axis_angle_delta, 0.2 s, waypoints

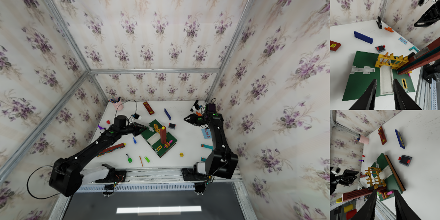R 316 -241 240, 42 69 -59, 12 -69 -72, 30. L 282 77 199, 38 -80 -46, -76 -56 34, 29. Camera -128 -71 883, 65 -1 -76, -2 -100 0

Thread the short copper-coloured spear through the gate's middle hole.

right position: 0.0 -0.1 0.5; rotation: -0.27 -0.82 -0.50 1.1; gripper: 3.0
left position: -1.3 1.3 -0.9; rotation: 0.08 0.70 0.70 14.1; gripper: 3.0
